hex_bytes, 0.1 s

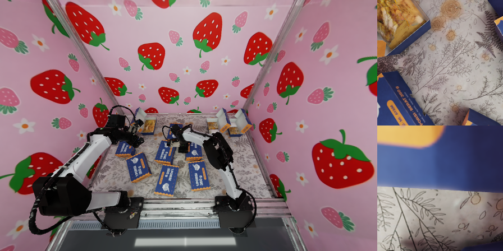R -38 768 418, -2 99 15, 3 -15 99, 69. L -331 615 411, 15 86 49, 81 18 -56, 94. Camera 800, 0 77 64, 100 0 0

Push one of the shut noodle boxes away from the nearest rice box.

7548057FD7FC81477C4A880983E85C7827E88D1010
